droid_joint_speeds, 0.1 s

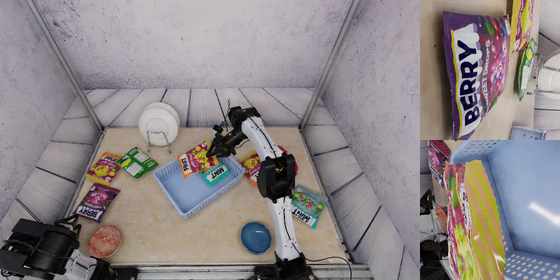R joints 16 134 133 -88 -50 6, 402 -55 195, -19 74 -64, 10 -64 -77, 15. L joints 79 82 25 -26 63 -5, 181 458 74, 89 -12 -45, 43 -11 89, 45. Camera -134 -54 893, 66 0 -75, -1 -100 -1

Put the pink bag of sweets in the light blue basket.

[0.01, 0.05, 0.05, -0.03, 0.04, -0.01, 0.99, 0.03, 0.10, 0.00, 0.07, 0.02, -0.04, 0.47]
